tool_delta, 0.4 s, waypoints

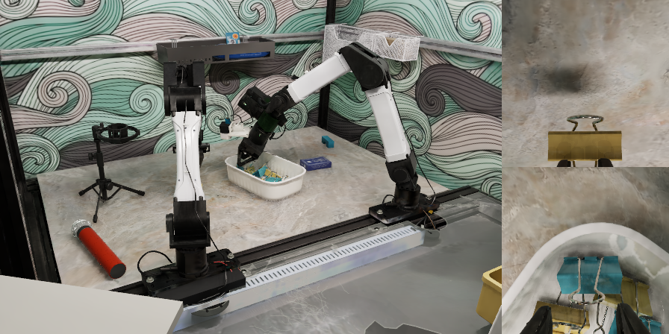R -23 525 1283, -47 84 26, 24 -17 96, 36. L -160 527 1162, 4 97 -25, 99 -1 12, 19. Camera 603, 0 39 92, 100 0 0

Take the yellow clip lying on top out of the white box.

R511502524499507494499 L505497533500496500517
